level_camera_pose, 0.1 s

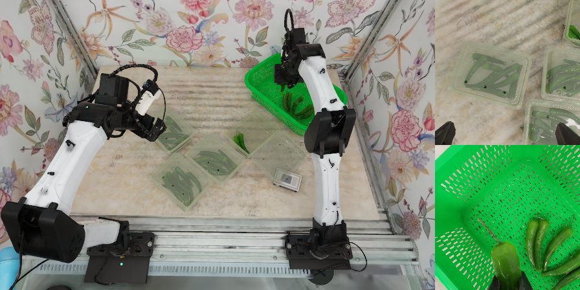R 252 736 715, -2 90 44, 100 1 1, 15. L -193 656 468, 33 80 51, 83 1 -56, 90. Camera 885, 1 86 51, 100 -1 0
R563684429498590544600501501015 L452664367533580551583501444090

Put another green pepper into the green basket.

R564695436489588546598501521014
